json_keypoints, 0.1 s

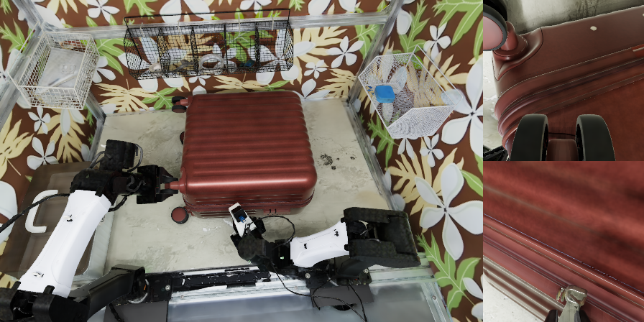R 178 -4 116, 86 42 -30, 46 -88 8, 10. L 249 184 205, 32 -49 -81, 92 -3 38, 46. Camera -112 -14 888, 53 -3 -85, -7 -100 -2
{"right": {"points": [74.9, -54.8, 152.0, 170.8, 9.0, 115.1, 184.6, -17.2, 117.6]}, "left": {"points": [210.5, 242.8, 302.9, 279.3, 183.4, 217.8, 218.1, 185.5, 192.6]}}

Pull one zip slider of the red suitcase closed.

{"right": {"points": [76.1, -10.1, 152.7, 166.8, 61.5, 117.7, 180.3, 40.0, 117.8]}, "left": {"points": [210.5, 242.8, 302.9, 259.1, 184.0, 209.5, 238.2, 184.8, 200.9]}}
